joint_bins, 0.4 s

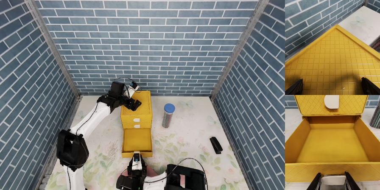R joints 80 117 52 9 68 54, 221 37 49, 95 4 -32, 4 -100 -1, 37. L joints -21 114 105 -31 16 13, 504 63 236, 58 -52 -62, -67 -74 0, 93. Camera -65 0 888, 68 1 -73, 2 -100 0

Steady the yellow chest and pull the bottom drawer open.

128 127 128 127 128 128 71 128 131 149 111 128 129 255
